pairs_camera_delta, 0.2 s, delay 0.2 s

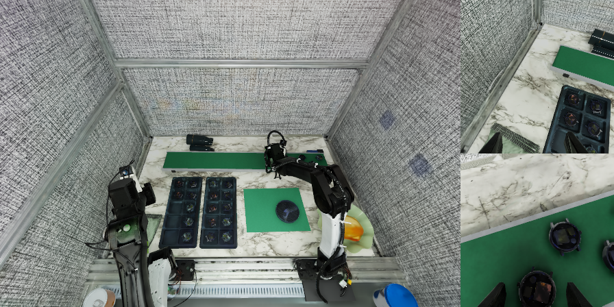R 258 38 1036, 26 -10 96, 94 27 -23, 52. L -330 128 696, -33 -25 91, 92 -29 25, 52. Camera 885, 1 -64 -77

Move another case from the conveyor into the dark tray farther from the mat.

R: position x=+2 y=+14 z=+20 rotation rx=-0.8 ry=+0.0 rz=-0.4 grip=+1 | L: position x=+0 y=+0 z=+0 rotation rx=+0.0 ry=+0.0 rz=-0.1 grip=+1
